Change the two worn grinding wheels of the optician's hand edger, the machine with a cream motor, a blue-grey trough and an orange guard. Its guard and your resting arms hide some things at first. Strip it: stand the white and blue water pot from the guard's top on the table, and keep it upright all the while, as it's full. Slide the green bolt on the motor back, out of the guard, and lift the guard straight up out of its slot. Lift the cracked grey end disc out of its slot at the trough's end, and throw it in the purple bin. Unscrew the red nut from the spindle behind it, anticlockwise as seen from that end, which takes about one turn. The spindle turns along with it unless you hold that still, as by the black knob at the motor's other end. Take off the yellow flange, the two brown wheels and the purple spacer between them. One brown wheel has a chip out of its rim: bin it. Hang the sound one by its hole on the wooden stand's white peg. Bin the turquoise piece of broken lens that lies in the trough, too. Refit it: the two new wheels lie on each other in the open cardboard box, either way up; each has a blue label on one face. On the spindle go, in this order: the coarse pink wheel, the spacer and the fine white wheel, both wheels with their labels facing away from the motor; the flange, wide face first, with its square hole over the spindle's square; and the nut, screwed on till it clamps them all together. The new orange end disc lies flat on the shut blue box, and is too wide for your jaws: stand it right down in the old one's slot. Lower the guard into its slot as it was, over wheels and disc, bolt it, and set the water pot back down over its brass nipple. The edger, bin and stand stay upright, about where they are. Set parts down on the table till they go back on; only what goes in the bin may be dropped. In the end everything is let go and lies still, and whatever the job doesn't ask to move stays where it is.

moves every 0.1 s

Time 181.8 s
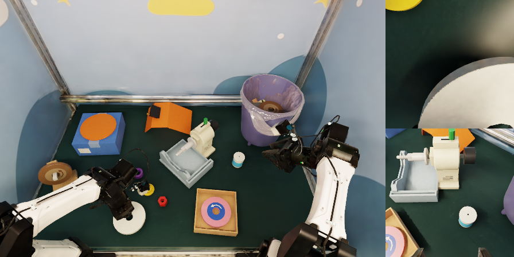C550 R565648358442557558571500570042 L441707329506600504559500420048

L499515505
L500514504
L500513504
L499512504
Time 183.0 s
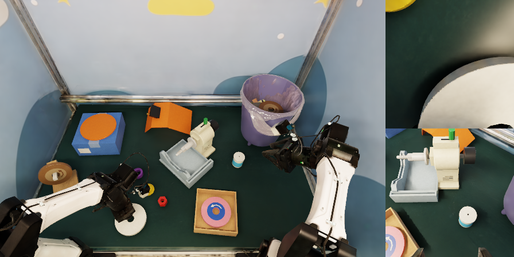C550 R565648358442557558571500570042 L441713329507600506559501419048

L499505500
L499505500
L499504500
L499502501
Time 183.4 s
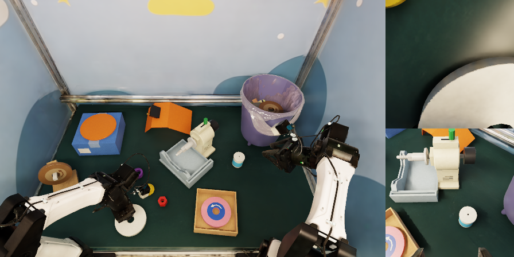C550 R565648358442557558571500570042 L441714329506600504559500419048

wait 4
L500499501
hold
L500498501
L500498501
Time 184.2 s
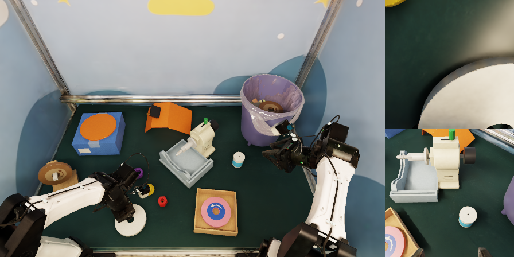C550 R565648358442557558571500570042 L441714329506600504559500419048

L500497501500501500514
L501496501501501500514
L500484501501501500513
L500471501
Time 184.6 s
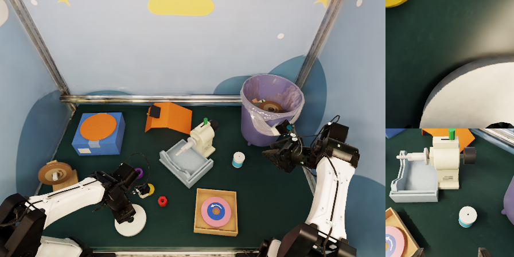C550 R565648358442557558571500570042 L440713330505600504558500419061

L513464501
L525463499
L535473495498498501500
L539483493496497502500
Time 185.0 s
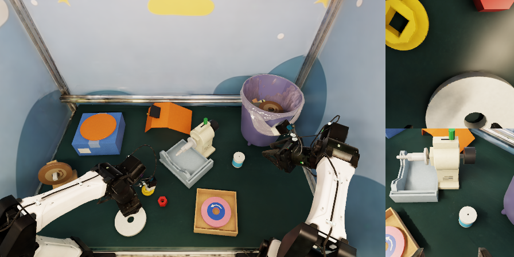C550 R565648358442557558571500570042 L448703332508599508556502417061

L539490494496494503500
L525493494497494502500
L527492496498493501500
L530491498498493501500
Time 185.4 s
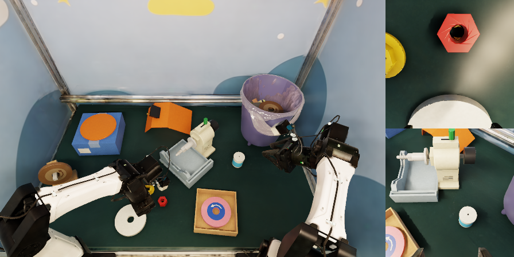C550 R565648358442557558571500570042 L459701331506600505557500418061

L540490500499494501500
L530492498499496501500
L528492497499495501500
L529492497499495502500
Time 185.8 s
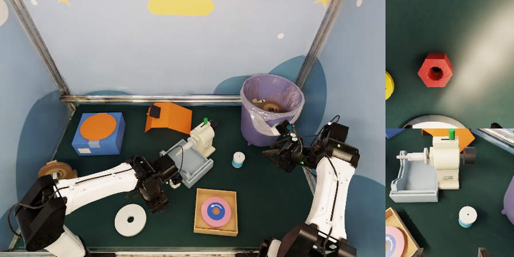C550 R565648358442557558571500570042 L471699332507600504558500418061

L538491499499495501500
L529493496499496501500
L528493496499495501500
L529493496499495502500
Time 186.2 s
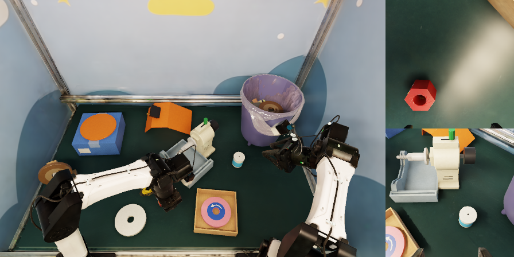C550 R565648358442557558571500570042 L483697334507600504560499420061

L539492498499496501500
L528494496499497501500
L526497495499496502500
L528498495499496503500
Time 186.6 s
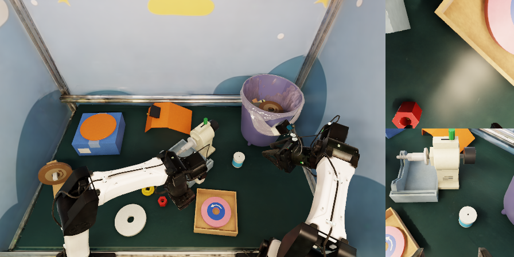C550 R565648358442557558571500570042 L493696335508600505561499420061

L539499497499496502500
L528500495499497502500
L524503495499496502500
L522504495499496503500
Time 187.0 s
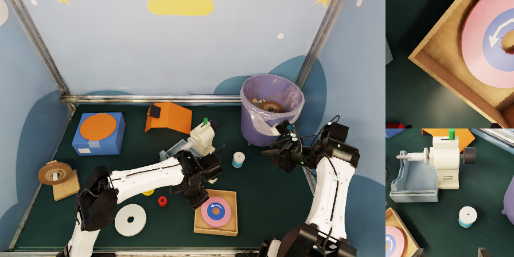C550 R565648358442557558571500570042 L506696336508600505562499421061

L528505497499496502500
L524506494499497502500
L517506493499497503500
L512504494499497503500
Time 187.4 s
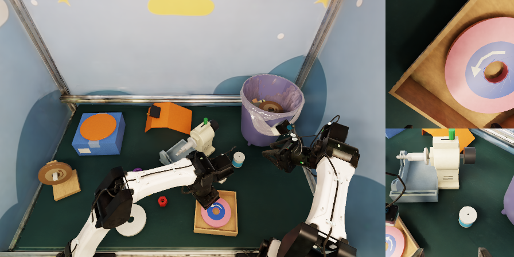C550 R565648358442557558571500570042 L514699336508600505563499422061

L511504495500497502500
L508504494500498502500
L507504494500498502500
L508503494
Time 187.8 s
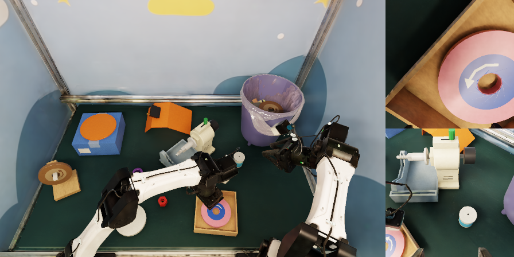C550 R565648358442557558571500570042 L518700336508600505563499423061

L508503495
L508503494
L505502494499498503500
L502501494499498503500
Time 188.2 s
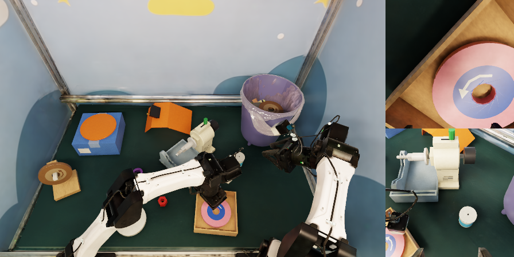C550 R565648358442557558571500570042 L521701337508600505564499423061

L499501493499498503500
L498501493
L498501493
L499500494
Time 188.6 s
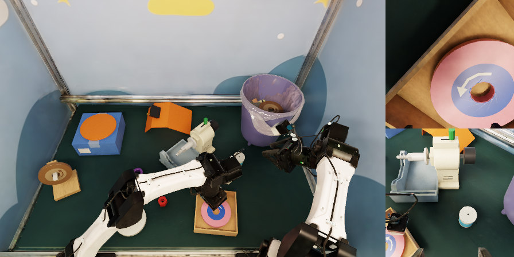C550 R565648358442557558571500570042 L520701336507600504564499424061

L500500496
hold
hold
hold
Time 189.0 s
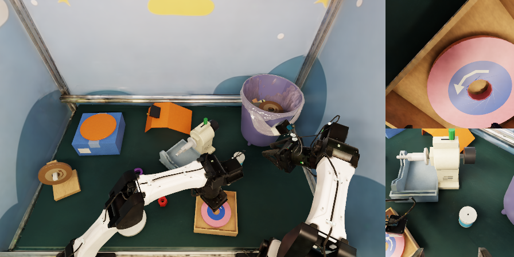C550 R565648358442557558571500570042 L520701335506600504565500424061

hold
L501510504
L502518506
L502522507
L502524505
L501522504
